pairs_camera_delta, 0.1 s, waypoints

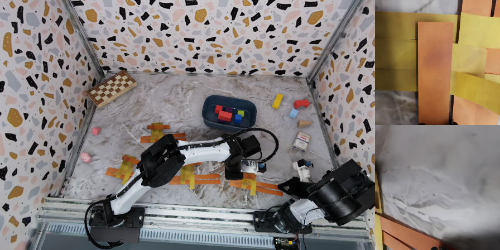R 375 247 876, -53 12 84, 79 45 43, 0. L 198 203 902, 27 56 78, -11 83 -55, 16. Camera 893, -2 -54 -84

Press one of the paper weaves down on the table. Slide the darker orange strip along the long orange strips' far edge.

R: position x=+2 y=+6 z=+6 rotation rx=+0.1 ry=+0.8 rz=-2.9 | L: position x=+9 y=-1 z=-3 rotation rx=+0.7 ry=+2.1 rz=-1.5 grip=-4
